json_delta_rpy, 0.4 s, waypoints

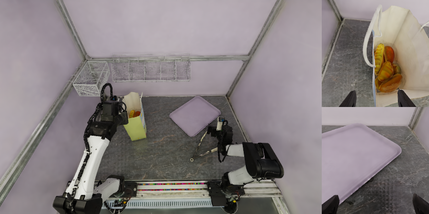R 375 -336 84, 90 -12 -41, -11 -99 5, 97. L 319 288 306, 75 7 -66, 11 -99 2, 54. Camera -114 68 900, 64 -1 -77, -2 -100 0

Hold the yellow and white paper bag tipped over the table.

{"left": {"position": {"x": 23.4, "y": 3.0, "z": 1.6}, "rotation": {"roll": 1.0, "pitch": 2.4, "yaw": -0.8}, "grip": 0.45}}
